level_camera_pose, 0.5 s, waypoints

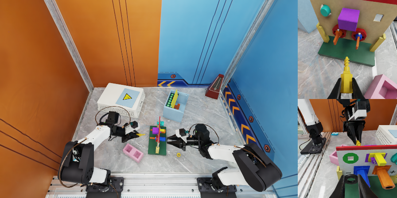R 115 758 323, -98 17 7, 7 1 100, 24. L -77 792 374, 81 57 10, 14 -3 -99, 18. Camera 900, 0 77 64, 100 0 0
R529690331402517507507501600024 L481698344581557510514497401018

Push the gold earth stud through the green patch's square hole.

R529690331402517507507501600000 L490690337582557499499500400000
